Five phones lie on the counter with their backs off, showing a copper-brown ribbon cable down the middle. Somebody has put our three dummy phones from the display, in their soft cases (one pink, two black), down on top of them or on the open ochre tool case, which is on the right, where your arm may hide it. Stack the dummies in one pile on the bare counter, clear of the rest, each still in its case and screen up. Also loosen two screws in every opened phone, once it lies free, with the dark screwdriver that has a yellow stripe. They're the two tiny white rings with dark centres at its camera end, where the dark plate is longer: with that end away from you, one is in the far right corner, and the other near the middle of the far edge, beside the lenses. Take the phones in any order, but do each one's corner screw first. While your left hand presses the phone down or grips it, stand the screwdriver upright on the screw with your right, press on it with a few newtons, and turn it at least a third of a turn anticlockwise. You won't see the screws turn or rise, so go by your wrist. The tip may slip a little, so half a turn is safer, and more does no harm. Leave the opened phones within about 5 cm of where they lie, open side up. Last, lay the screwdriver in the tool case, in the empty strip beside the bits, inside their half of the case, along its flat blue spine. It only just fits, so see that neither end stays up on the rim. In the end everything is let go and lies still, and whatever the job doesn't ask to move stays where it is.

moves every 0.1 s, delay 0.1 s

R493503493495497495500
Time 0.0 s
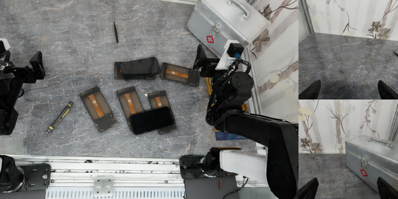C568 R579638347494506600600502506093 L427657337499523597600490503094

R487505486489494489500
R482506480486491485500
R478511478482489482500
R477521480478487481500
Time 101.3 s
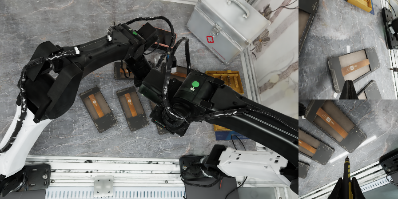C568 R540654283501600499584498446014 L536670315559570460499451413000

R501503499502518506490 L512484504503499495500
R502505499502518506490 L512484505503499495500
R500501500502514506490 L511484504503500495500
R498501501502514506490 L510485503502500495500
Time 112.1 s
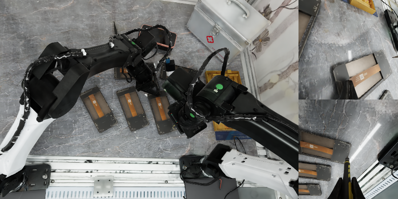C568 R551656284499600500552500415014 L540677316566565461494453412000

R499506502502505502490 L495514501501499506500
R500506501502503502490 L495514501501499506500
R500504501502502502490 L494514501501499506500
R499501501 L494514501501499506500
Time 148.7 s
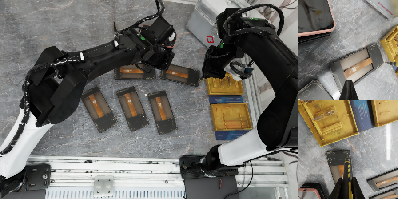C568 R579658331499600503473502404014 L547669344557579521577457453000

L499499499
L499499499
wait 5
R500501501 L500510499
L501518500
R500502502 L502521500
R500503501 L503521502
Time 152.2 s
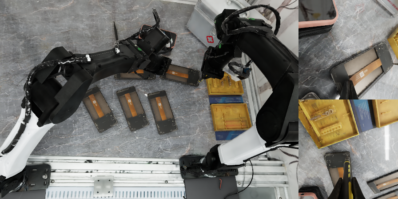C568 R579660332499600500473500404014 L548677344561576523574455450000

R499511498496500500490 L492516494496499505500
R499511497496476500490 L492516495496499505500
R499511496496452500490 L492516495496499505500
R500511495497433500490 L492516494496499504500
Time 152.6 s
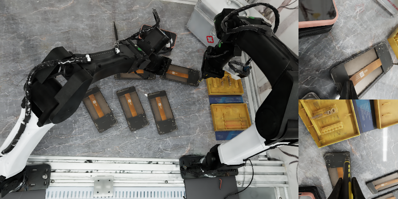C568 R579660332499600499483499402014 L548677344561576523574455450000

R500511495497423500490 L492516494496500504500
R501511496497418500490 L493515494496500504500
R501511497497416500490 L493515494496500504500
R502511497498415501490 L493515493496500504500
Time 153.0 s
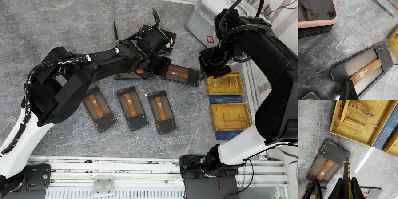C568 R579660331499600497551498414014 L548677344561576523574455450000

R502510498498414501490 L493515493496500504500
R501511499498414501490 L493515493496500504500
R501511500498413501490 L493515493496500504500
R501510501499413501490 L493515493496500504500
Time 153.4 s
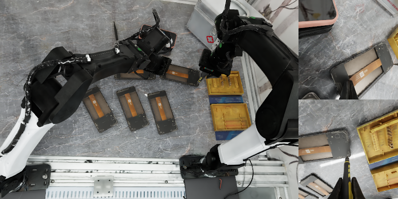C568 R579661331500600497598500478014 L548677344561576523574455450000

R500510501499413501490 L493515493496500504500
R500510502499413501490 L493515494496500504500
R500511502499413501490 L493515494496500504500
R499510502499413501490 L493515493496500504500
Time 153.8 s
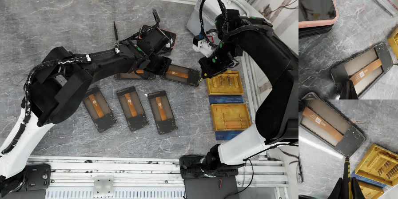C568 R580661331501600497582501557014 L548677344561576523574455450000

R498510502499413502490 L494515493496500505500
R498487502498437501490 L493515493496500504500
R497464501498461501490 L493515494496500504500
R498466505500486501490 L493515494496500504500
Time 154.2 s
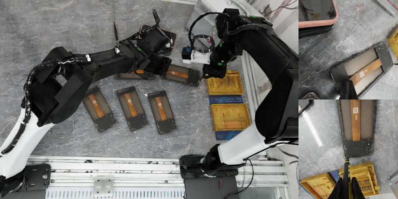C568 R580660332502600497523503597014 L548677344561576523574455450000

R500475505501503501490 L493515493496500504500
R502492502499513501490 L493515493496500505500
R503499504499519501490 L493515493496500504500
R504499510501522501490 L493515494496500504500
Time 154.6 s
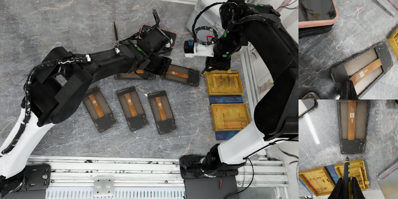C568 R580654335501600498520501598014 L548677344561576523574455450000

R504498513503523500490 L493515494496500504500
R503496517504524500490 L493515493496500504500
R503496518505525500490 L493515493496500504500
R503495514504543501490 L493515493496500504500
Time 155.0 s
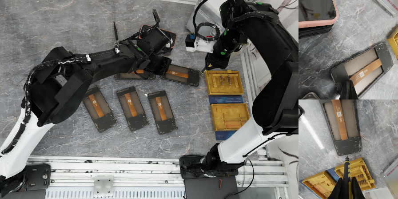C568 R581655339501600498540501592014 L548677344561576523574455450000

R502495508504560501490 L493515493496500505500
R501494505503574501490 L493515493496500505500
R499493504503581502490 L493515494496500504500
R499493502503585502490 L493515494496500504500
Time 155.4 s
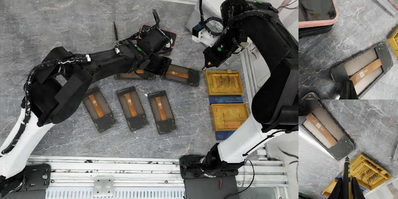C568 R582656340501600498581500559014 L548677344561576523574455450000

R499493502503587502490 L493515494496500504500
R498493502502587502490 L493515493496500504500
R498493502502588502490 L493515493496500504500
R498493502502588502490 L493515493496500504500
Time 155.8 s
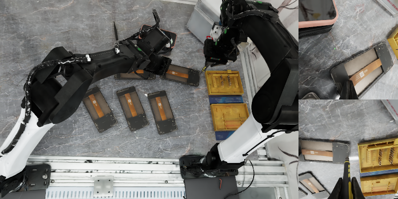C568 R582656340500600498598499482014 L548677344561576523574455450000

R498493502502588501490 L493515493496500504500
R498493502502588501490 L493515493496500504500
R498493503502588501490 L493515493496500504500
R499493503503588501490 L493515494496500505500
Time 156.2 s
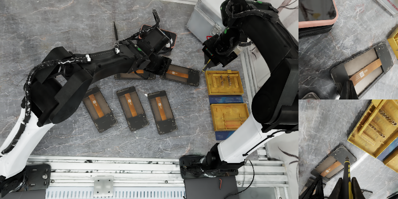C568 R581656340499600498553499415014 L548677344561576523574455450000

R499493504503588501490 L493515494496500505500
R499497504503564500490 L493515494496500504500
R499501504503541500490 L493515493496500504500
R499504503502521500490 L493515493496500504500
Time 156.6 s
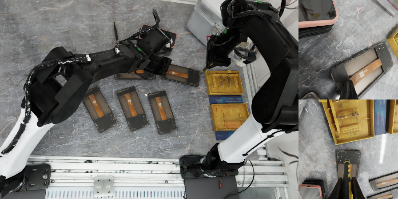C568 R581656340498600499483499401014 L548677344561576523574455450000

R499506501502512499490 L493515493496500504500
R499507500501507499490 L493515493496500504500
R500508500501504499490 L493515494496500504500
R500505501 L493515493496500504500
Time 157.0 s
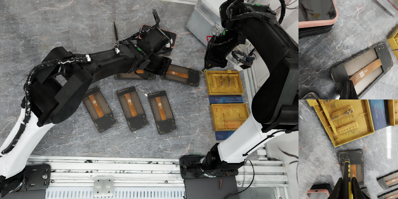C568 R581658341498600500471500404014 L548677344561576523574455450000

R500503501 L493515493496500505500
L493515493496500505500
L493515494496500504500
L493515494495500504500
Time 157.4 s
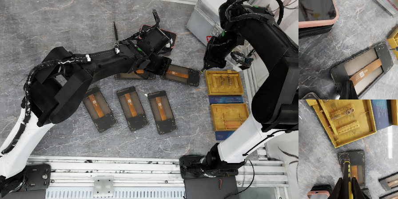C568 R581659341498600501470500405014 L548677344561576523574455450000

L493515493496500504500
L494515493496500504500
L493515493496500505500
L493515494496500505500
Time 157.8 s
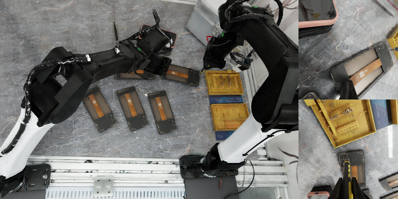C568 R581660341498600501469500405014 L548677344561576523574455450000

L493515494496500504500
L493515494496500504500
L493515493495500504500
L493515493496500504500
L493515493496500505500
L493515493496500505500
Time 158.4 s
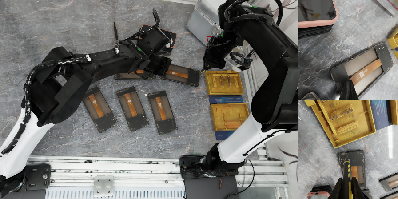C568 R581660341499600501469500405014 L548677344561576523574455450000

L493515494496500505500
R499500499 L493515494495500504500
R499501499 L493515494496500504500
R499502499499500500490 L493515493496500504500
R499501501 L493515493496500505500
L493515493496500505500
